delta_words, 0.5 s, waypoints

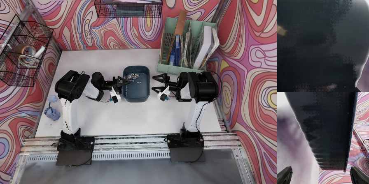R 92 772 521, -96 7 26, -2 -98 18, 91. L -68 766 501, 100 1 0, -1 100 -2, 63. Camera 882, -1 86 51, 100 1 0

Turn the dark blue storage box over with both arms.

R left 58 up 10 near 18 tipaway 9 ccw 11 tipleft 2 open 1 L right 0 close 40
